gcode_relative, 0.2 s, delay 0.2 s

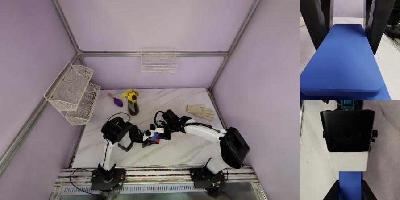R 215 -6 102, 0 57 -82, 100 -3 -2, 31. L 213 9 32, -1 -97 -22, -100 1 2, 31. Camera -127 59 890, 64 -2 -77, -2 -100 1

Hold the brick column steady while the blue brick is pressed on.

T1 G91 G1 X-1.0 Y-0.8 Z-0.3 A0.0 B0.0 C0.0 S18.3
T2 G91 G1 X0.0 Y0.0 Z0.0 A0.0 B0.0 C0.0 S18.4
